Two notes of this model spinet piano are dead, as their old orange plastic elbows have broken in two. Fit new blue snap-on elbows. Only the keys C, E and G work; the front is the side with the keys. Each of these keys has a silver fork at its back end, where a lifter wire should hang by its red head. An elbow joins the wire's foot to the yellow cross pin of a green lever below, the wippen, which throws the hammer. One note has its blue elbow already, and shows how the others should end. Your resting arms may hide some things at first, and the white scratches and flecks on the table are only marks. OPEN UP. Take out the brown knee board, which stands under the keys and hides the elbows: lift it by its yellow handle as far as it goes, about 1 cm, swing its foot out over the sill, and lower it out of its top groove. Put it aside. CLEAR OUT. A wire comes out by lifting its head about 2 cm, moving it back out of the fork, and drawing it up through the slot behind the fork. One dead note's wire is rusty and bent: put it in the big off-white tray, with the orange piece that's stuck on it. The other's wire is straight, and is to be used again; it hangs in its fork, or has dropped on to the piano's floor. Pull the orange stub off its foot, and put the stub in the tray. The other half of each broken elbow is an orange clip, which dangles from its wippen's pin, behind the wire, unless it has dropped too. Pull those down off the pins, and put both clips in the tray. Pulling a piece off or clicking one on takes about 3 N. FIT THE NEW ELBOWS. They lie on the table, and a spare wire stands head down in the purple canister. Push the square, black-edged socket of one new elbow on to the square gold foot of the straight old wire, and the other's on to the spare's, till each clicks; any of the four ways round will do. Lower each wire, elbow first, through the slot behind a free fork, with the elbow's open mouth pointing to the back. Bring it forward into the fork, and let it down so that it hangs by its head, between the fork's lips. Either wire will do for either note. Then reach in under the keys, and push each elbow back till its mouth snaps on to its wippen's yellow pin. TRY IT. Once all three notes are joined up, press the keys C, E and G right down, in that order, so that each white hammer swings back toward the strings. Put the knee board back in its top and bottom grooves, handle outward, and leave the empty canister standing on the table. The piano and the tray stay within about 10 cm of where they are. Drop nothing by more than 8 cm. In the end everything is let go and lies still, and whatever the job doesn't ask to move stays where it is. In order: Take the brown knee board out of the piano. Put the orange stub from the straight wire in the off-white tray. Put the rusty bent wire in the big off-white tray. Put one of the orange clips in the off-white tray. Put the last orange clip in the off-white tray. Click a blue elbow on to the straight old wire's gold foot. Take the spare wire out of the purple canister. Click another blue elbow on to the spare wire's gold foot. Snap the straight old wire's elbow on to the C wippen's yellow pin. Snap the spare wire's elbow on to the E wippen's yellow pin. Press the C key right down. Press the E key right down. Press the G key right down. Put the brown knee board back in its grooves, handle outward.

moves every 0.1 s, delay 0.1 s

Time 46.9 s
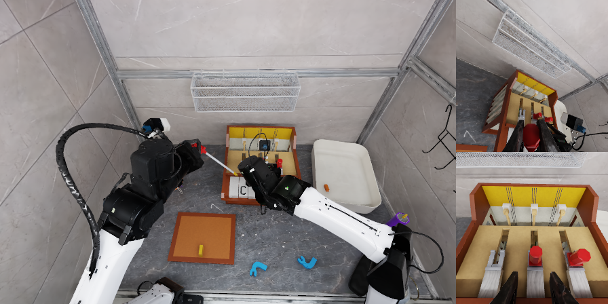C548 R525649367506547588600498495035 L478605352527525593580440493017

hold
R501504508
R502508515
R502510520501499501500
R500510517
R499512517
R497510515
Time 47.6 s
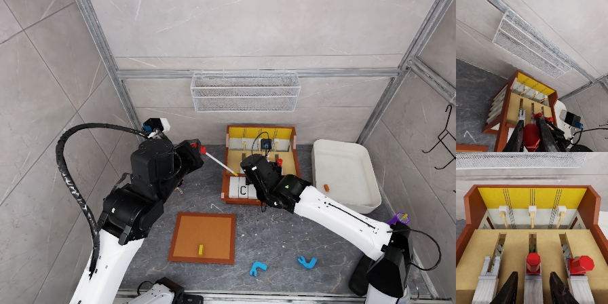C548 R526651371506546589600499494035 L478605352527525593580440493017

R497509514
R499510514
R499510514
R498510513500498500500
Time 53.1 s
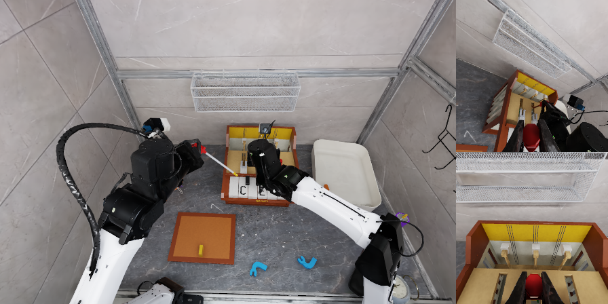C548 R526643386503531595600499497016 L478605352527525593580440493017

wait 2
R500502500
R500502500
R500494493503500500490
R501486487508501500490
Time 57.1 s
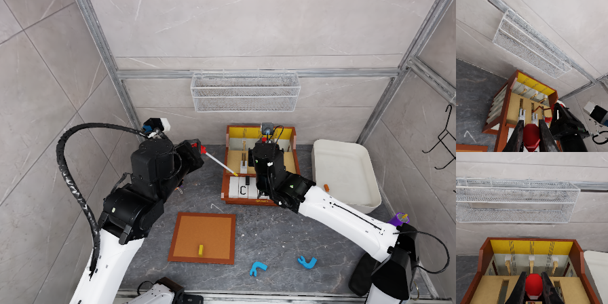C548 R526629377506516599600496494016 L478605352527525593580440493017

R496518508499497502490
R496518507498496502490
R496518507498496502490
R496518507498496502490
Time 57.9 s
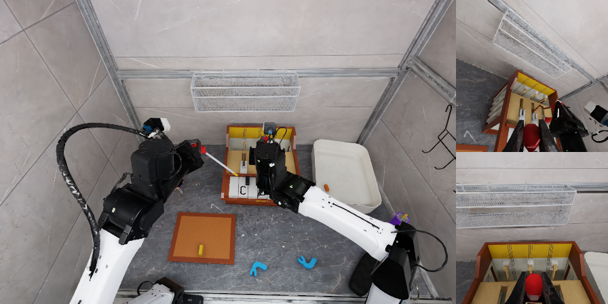C548 R527629379508513599600499492016 L478605352527525593580440493017

R491517501496495498490
R491517499495496497490
R492519499494496495490
R493520498493497494490
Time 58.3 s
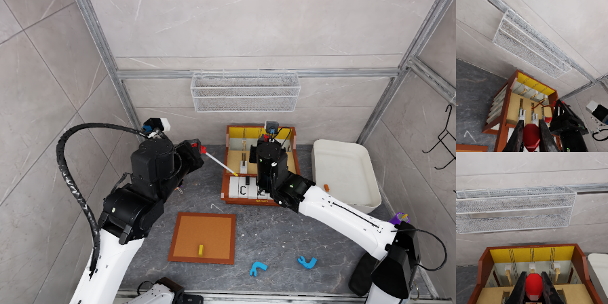C548 R528628380507510599600503493016 L478605352527525593580440493017

R494520499493497494490
R495519499494498495490
R497516499495499495490
R499513499496500495490
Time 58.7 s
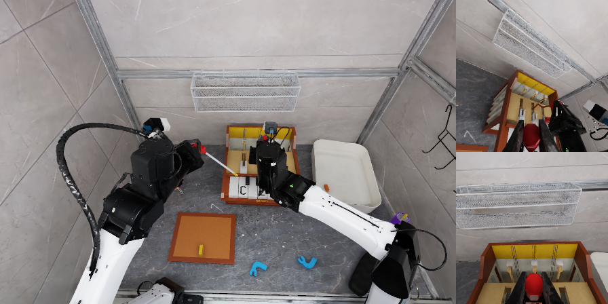C548 R527630380504513599600502496016 L478605352527525593580440493017

R500509500497501496490
R501506500499501497490
R501503500
R501502501
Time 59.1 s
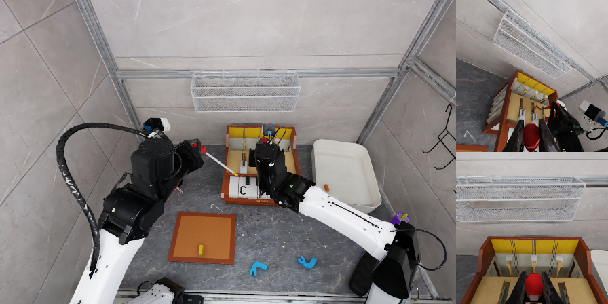C548 R526632379503516599600499497016 L478605352527525593580440493017

hold
R501498501
R501498501
hold
hold
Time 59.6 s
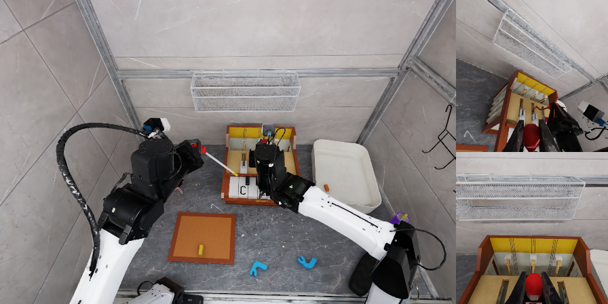C548 R527633379504516599600498496016 L478605352527525593580441493017

hold
hold
hold
hold
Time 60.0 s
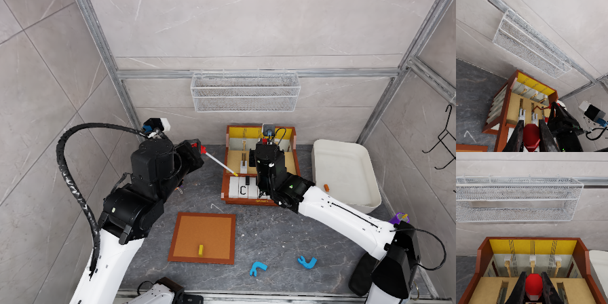C548 R527632379505515599600499496016 L478605352527525593580441493017

hold
R499498499
R499494498
R499490497
R499487496
R500483496
R500482495
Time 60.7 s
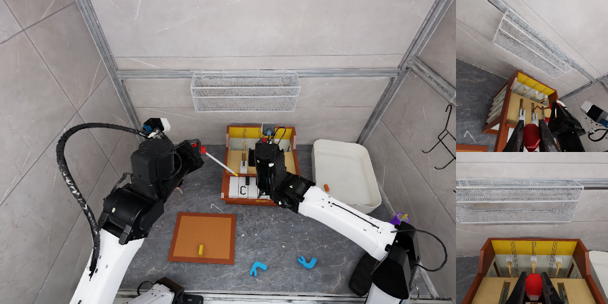C548 R526630379504515599600499496016 L478605352527525593580441493017

R501483494
R501482494
R501485495
R501491497
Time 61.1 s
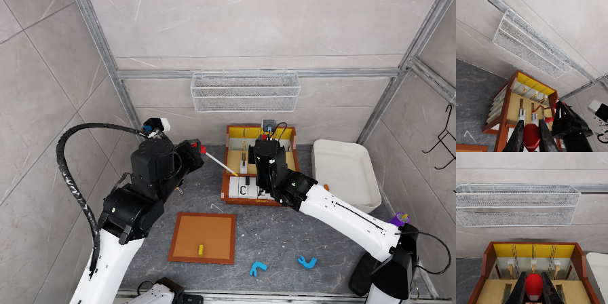C548 R526625377505515599600499496016 L478605352527525593580441493017

R501497498
R501498499
R501498499
R501497499
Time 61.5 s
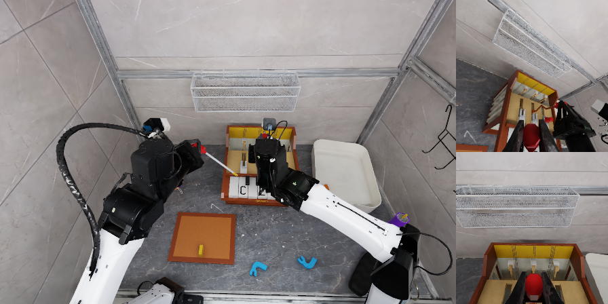C548 R526625377505515599600498496016 L478605352527525593580441493017

R500497499
R500496499
R500498500
hold
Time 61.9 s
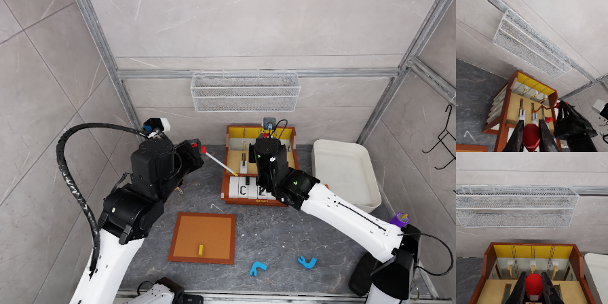C548 R526624377505515599600498496016 L478605352527525593580441493017

hold
hold
R500487502
R500473503
R501457493
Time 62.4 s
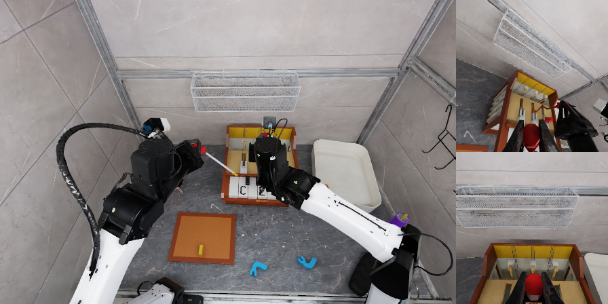C548 R526622377505515599600498496016 L478605352527525593580441493017

R502452481
R514459471496496494490
R525471466493494487490
R537488475489492480490
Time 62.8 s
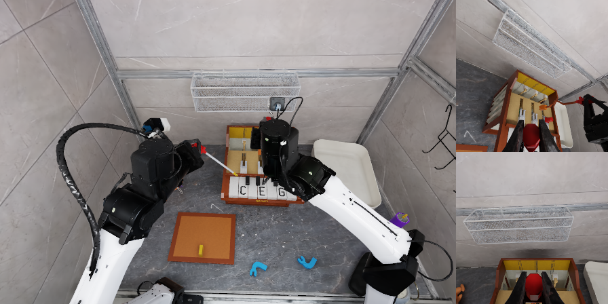C548 R526604371502513599600502498016 L478605352527525593580441493017

R545489480490489478490
R542487487493489483490
R543495492493488482490
R539505496492485480490
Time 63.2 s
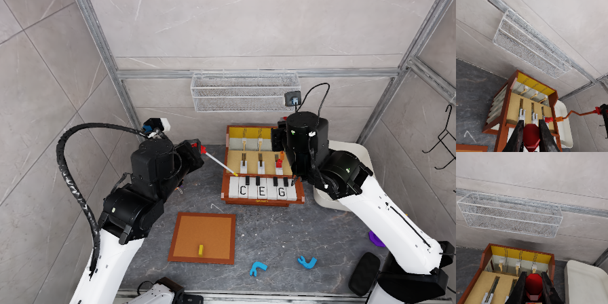C548 R539600367497522598599486506016 L478605352527525593580441493017

R526511498493487483490
R523522502492487482490
R519529505492486482490
R517529505493487483490
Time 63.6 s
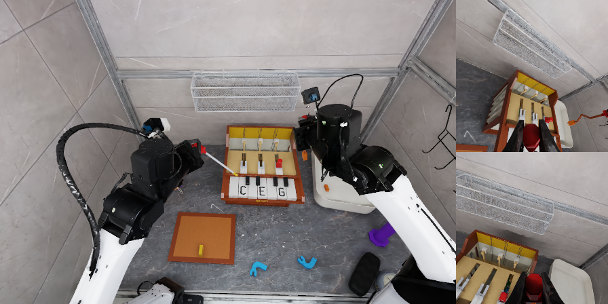C548 R550602368492529595595472516016 L478605352527525593580441493017

R521529508494488484490
R520528507496487485490
R520529508497486486490
R520527510498486486490
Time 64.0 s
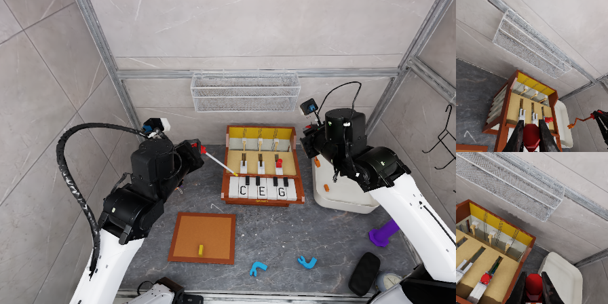C548 R558615372489541590587460529016 L478605352527525593580441493017

R517524512499486487490
R516524512500486487490
R509515507501488490490
R510515507501488490490
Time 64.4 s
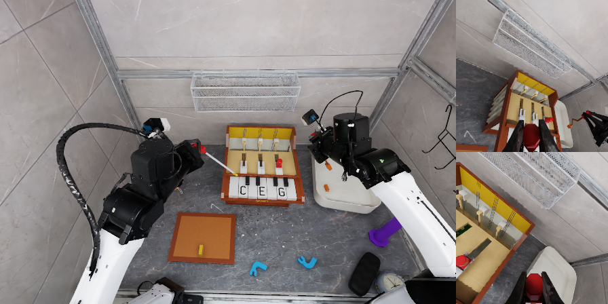C548 R566626376487550586578451540016 L478605352527525593580441493017

R513516509501488489490
R517526512500487488490
R514522509500490490490
R512523510500489489490
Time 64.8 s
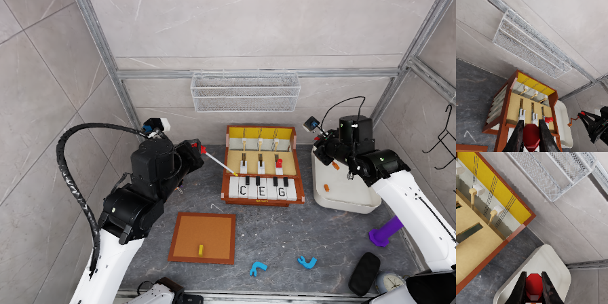C548 R572634379486554583569445547016 L478605352527525593580441493017

R512524512499488488490
R515533516498488487490
R513531514497490489490
R513536514497490488490
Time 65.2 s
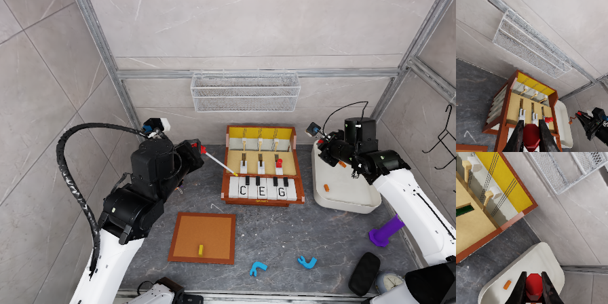C548 R578640383485557581559440554016 L478605352527525593580441493017

R513535514497489488490
R517539516496488486490
R514532513497490489490
R514534512497490489490
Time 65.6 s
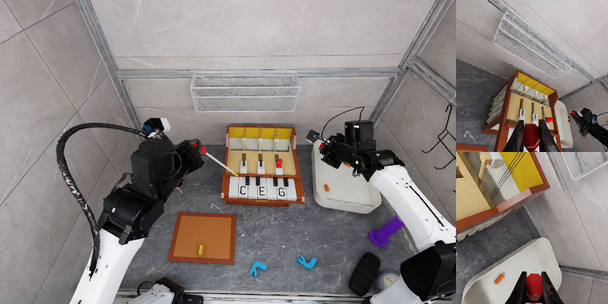C548 R583650387486563577548437561016 L478605352527525593580441493017

R514534512497489488490
R518539515496488487490
R515534512496490489490
R515535512496490489490
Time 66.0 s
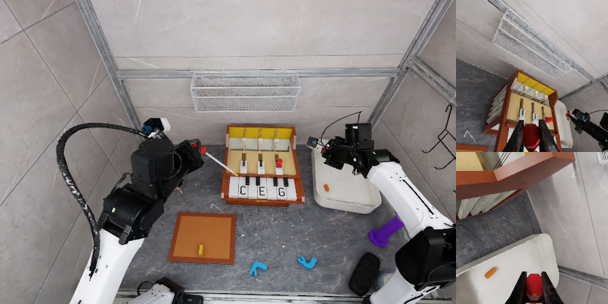C548 R589659391488568573536435567016 L478605352527525593580441493017

R515533512497489488490
R518536514497488487490
R516530512497490490490
R517530512497490489490
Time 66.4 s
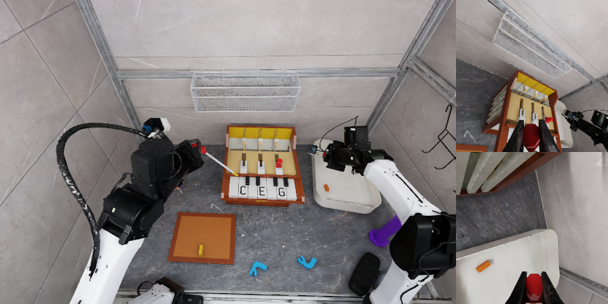C548 R594670395491573568524435573016 L478605352527525593580441493017

R517528514498489488490
R519530517498488487490
R516523514499490490490
R516526512498491490490
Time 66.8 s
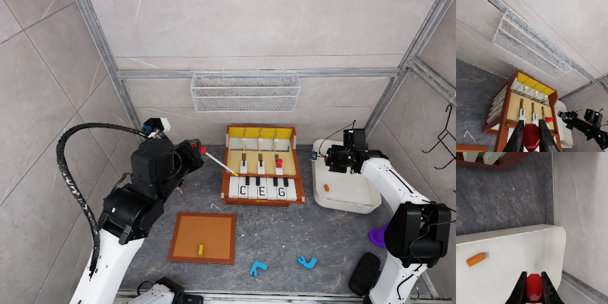C548 R600680399494577563511437577016 L478605352527525593580441493017

R516527512498490489490
R517531515498490489490
R516528512498492490490
R512527507499494493490
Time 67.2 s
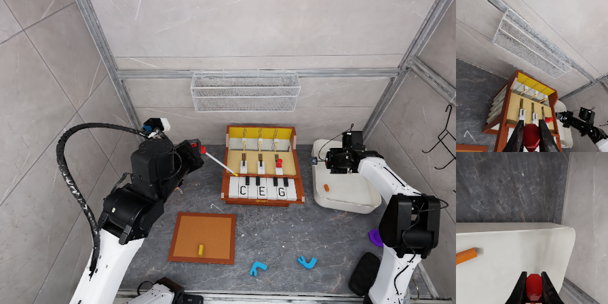C548 R604689402496580560499440580016 L478605352527525593580441493017

R508522504501496495490
R505520503502497497490
R505526500500498497490
R505527498498498498490
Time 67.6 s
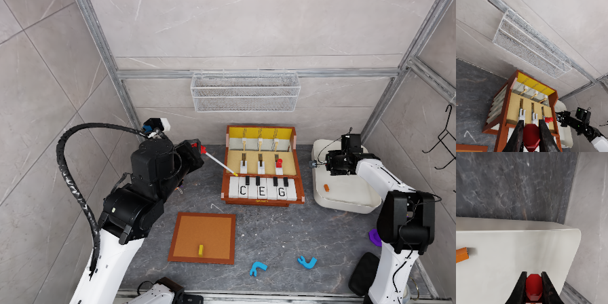C548 R606694404497579561494439579016 L478605352527525593580441493017

R505525498498498498490
R505523497498498498490
R505523496498499499490
R505523496497499499490
